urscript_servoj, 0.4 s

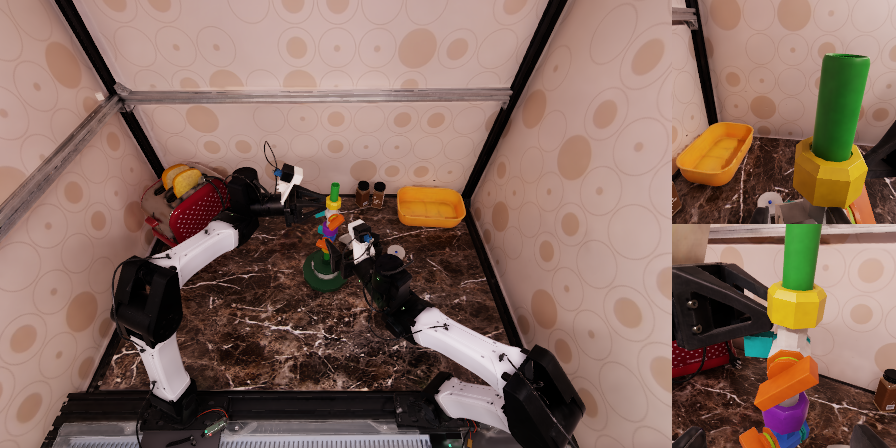R joints 45 66 36 30 11 -1, 326 -79 284, 88 48 -1, 48 -88 0, 75. L joints -23 108 85 20 62 1, 406 -22 321, 10 -100 -1, -99 -10 3, 27. Camera -131 -52 878, 64 -1 -77, -1 -100 1
servoj([0.7820, 1.1540, 0.6263, 0.5204, 0.1925, -0.0128]) # right
rq_move(40) # right
servoj([-0.4031, 1.8786, 1.4771, 0.3521, 1.0831, 0.0135]) # left
rq_move(178) # left

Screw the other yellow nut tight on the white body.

servoj([0.6012, 1.0216, 0.5678, 0.1935, 0.0019, -0.0002]) # right
rq_move(36) # right
servoj([-0.4047, 1.8664, 1.4853, 0.3714, 1.0982, 0.0148]) # left
rq_move(181) # left
